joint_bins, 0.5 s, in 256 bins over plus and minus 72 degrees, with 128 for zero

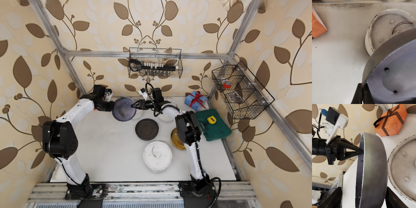R joints 25 131 101 1 -58 28, 465 65 187, 7 97 -24, 60 -24 -77, 65. L joints -7 107 91 -43 7 -1, 468 226 164, 48 -18 -86, -17 -98 11, 3. Camera -117 -52 863, 66 -3 -75, -3 -100 2

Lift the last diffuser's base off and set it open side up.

122 121 121 120 120 119 180 128 128 128 128 127 128 0
